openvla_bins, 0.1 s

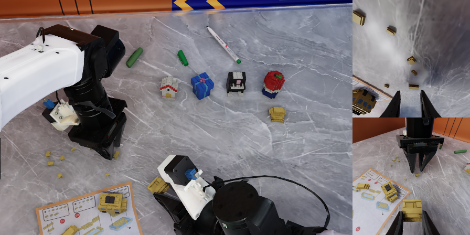R -15 122 655, -71 -27 66, 64 -64 42, 26. L -124 58 759, 14 66 74, 38 -73 57, 28. Camera 703, 2 -54 -84

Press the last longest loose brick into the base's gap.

128 128 128 128 128 128 0 128 128 128 128 128 128 77
